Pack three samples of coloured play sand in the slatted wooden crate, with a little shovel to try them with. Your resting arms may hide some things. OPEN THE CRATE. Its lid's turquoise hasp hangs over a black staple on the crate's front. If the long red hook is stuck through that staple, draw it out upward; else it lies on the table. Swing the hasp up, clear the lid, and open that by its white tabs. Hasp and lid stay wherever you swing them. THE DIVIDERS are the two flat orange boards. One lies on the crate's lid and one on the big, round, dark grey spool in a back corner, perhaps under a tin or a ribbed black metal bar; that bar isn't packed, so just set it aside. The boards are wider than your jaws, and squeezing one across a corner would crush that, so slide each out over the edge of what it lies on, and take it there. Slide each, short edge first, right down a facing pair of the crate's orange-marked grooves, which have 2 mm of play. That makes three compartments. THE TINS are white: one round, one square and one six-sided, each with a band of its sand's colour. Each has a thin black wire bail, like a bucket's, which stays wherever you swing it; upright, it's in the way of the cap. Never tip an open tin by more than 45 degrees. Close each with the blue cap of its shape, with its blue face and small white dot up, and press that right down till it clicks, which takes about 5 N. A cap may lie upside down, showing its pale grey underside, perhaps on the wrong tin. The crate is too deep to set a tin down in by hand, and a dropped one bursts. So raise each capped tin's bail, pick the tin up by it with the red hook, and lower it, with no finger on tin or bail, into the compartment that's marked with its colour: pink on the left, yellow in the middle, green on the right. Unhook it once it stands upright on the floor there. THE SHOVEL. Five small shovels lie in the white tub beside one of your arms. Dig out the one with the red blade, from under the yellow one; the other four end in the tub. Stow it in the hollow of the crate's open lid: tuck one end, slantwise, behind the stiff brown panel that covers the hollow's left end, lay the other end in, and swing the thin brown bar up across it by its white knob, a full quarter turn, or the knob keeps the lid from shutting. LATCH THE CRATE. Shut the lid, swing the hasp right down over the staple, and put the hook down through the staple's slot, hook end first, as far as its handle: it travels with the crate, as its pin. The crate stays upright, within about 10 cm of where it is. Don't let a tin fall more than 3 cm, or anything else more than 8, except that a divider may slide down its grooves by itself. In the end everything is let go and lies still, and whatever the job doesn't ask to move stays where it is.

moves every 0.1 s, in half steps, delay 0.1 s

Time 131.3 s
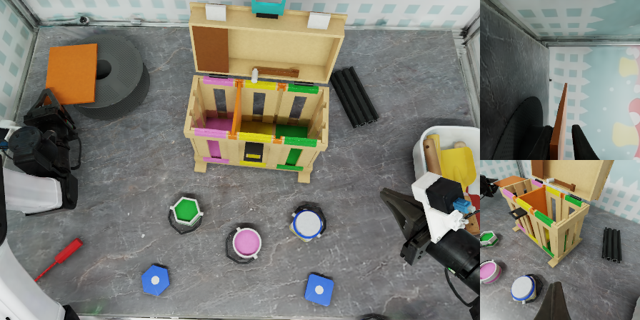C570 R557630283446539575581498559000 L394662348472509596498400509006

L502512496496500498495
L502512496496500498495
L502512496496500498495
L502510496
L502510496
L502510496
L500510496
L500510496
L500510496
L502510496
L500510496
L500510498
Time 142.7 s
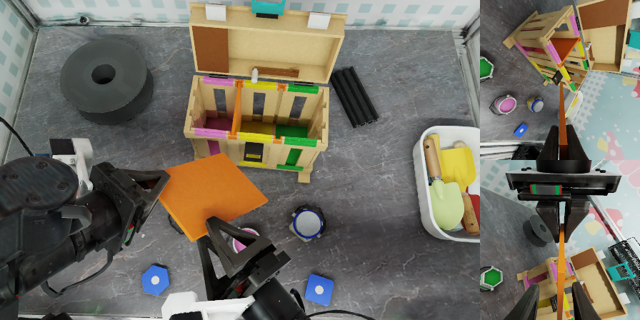C570 R488608267437512577542422547036 L473609281551563558543423547006

R483484517502498506500
R487484515502498506500
R485486519502500506500
R485490519502500506500
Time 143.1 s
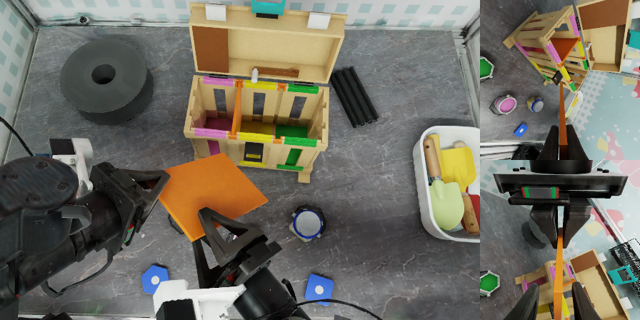C570 R486608269437513576541422547036 L473609281551563558543423547006

R485490519
R485488519502500506500
R489484513502500506500
R490484508502500506500
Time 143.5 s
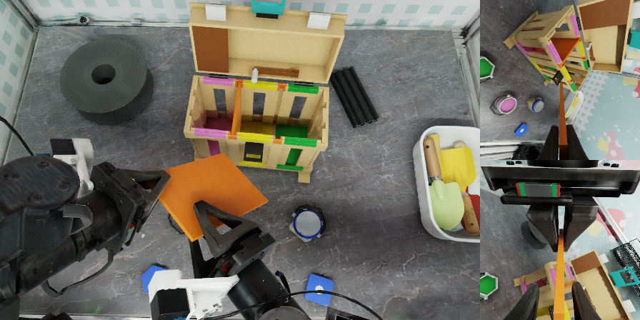C570 R484609271437513577541422547036 L473609281551564558543423547006

R494484504502500506500
R494486504502500506500
R494486504
R494486504502500506500
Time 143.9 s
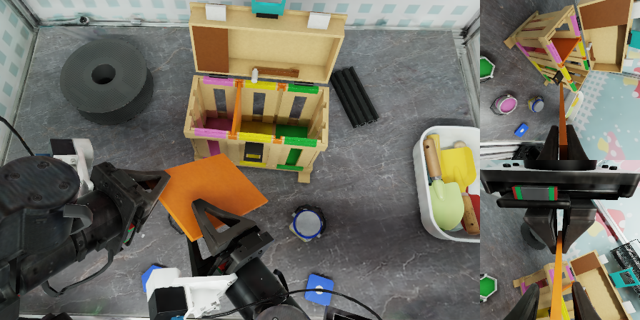C570 R484608271437512577542422547036 L473609281551564558543423547006

R496488504
R498492504
R500496502
hold
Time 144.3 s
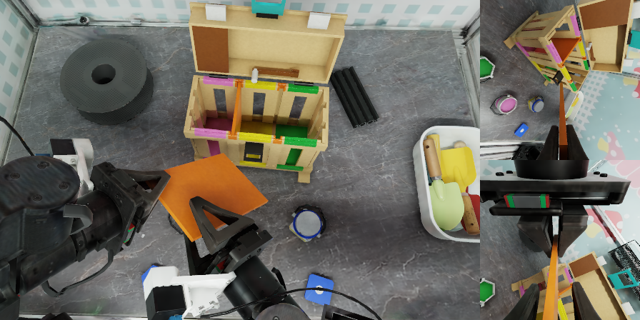C570 R484606272437510577544423546036 L473609281551564558543423547006

hold
hold
R500502500500500498464
R500502500500500498464
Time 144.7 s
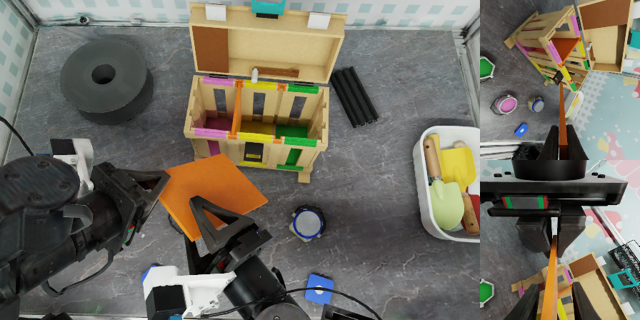C570 R484606272437510577544423546016 L473609281551564558543423547006

R500502500500500500484
R502500502500500500495
R502500502500500500495
R502500502500500500495
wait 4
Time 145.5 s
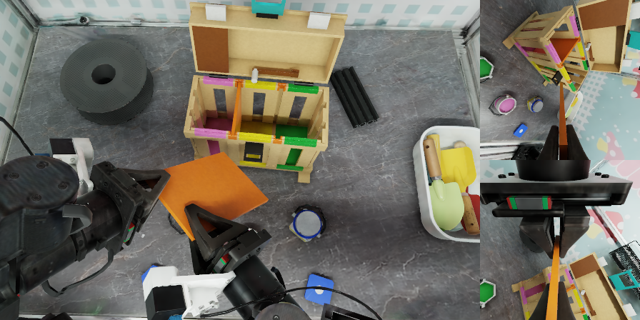C570 R483607272436511576543423547006 L473609282551563559543423547006

L498502498498500502535
L498502498498500502535
L500500498500500500524
hold
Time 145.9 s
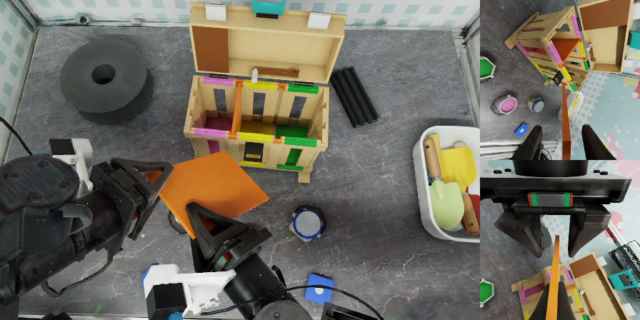C570 R484607272436511576543423547006 L473609281550564558543423547039

R500500496
hold
R500500496
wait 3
R516496501494508502495 L481488481496500502500
R530490505488516507495 L462478460494500504500
R532490505488518507495 L462476456494500506500
R531474525485524517495 L460460456500502504500
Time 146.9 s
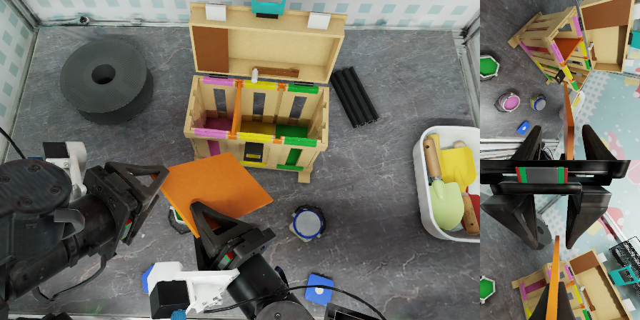C570 R487607273440513579547425547006 L470605277550564558543423547040

R528462545483530523495 L460456460506506506500
R531452561479536529495 L465476480517514515500
R535456571477542531495 L470498497529520523500
R539468570477542531495 L474524507533526531500
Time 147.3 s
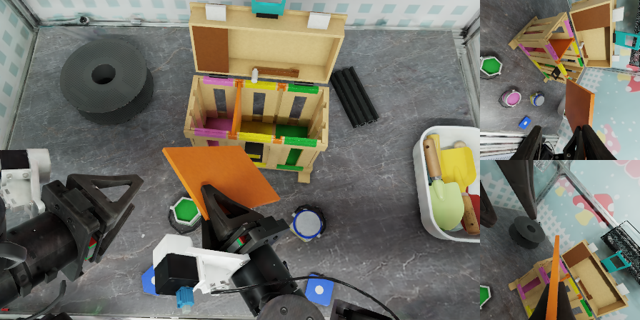C570 R490598279450511586562436545006 L465599274551560562546421540040

R541478566477542529495 L481542513534530535500
R545484564479542531495 L483540517538534534500
R545482564481542533495 L487532519542536534500
R549486562483542533495 L489526517544538534500
